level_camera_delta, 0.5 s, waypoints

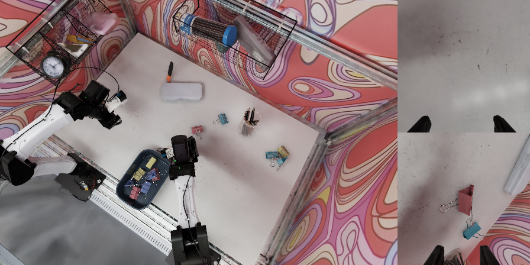R -31 940 255, 16 74 65, -20 -62 76, 32. L -360 901 356, 21 96 18, 68 -1 -73, 56. Camera 1037, 0 95 30, 100 0 0

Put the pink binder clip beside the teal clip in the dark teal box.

R514499513505501500498 L500500500500500500501
